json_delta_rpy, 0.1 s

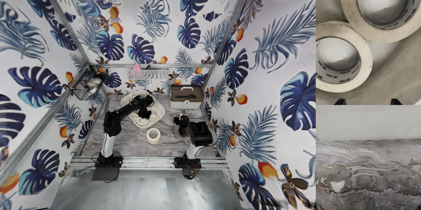R 391 -294 45, 88 -6 -47, -7 -100 0, 93. L 336 36 117, 2 -6 -100, -31 -95 5, 44. Camera -152 -79 891, 64 1 -77, 1 -100 0

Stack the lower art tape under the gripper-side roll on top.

{"left": {"position": {"x": 3.1, "y": 0.8, "z": -0.4}, "rotation": {"roll": -0.1, "pitch": 0.3, "yaw": -0.3}}}
